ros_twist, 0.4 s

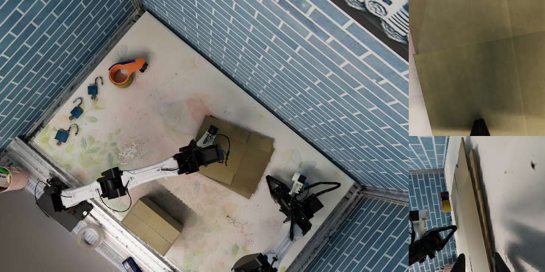R 550 -269 29, 28 91 -32, -9 -31 -95, 24. L 489 7 30, 35 2 -94, 13 -99 2, 0. Camera 445 -27 1355, 6 5 -100, 62 -79 0

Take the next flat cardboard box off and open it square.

right_twist: {linear: {x: -0.002, y: -0.002, z: -0.002}, angular: {x: 0.00, y: 0.00, z: 0.00}}
right_gripper: {position: 0.024}
left_twist: {linear: {x: 0.001, y: 0.002, z: 0.000}, angular: {x: 0.01, y: -0.01, z: 0.01}}
left_gripper: {position: 0.000}
